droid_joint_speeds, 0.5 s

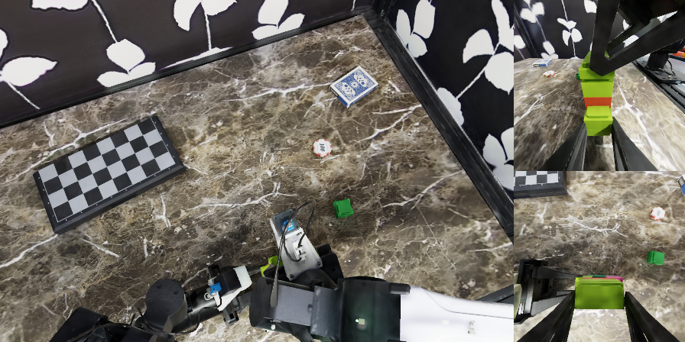R joints 61 78 52 -43 29 52, 217 -93 120, 57 2 -82, 4 -100 1, 63. L joints -40 127 30 83 47 10, 220 -43 43, 4 -99 -16, -100 -4 2, 31. Camera 137 -8 759, 37 -13 -92, -36 -93 -1

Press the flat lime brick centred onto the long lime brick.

[0.00, 0.05, -0.05, 0.01, -0.06, 0.00, 0.44, 0.00, 0.00, 0.00, 0.00, 0.00, -0.01, 0.76]
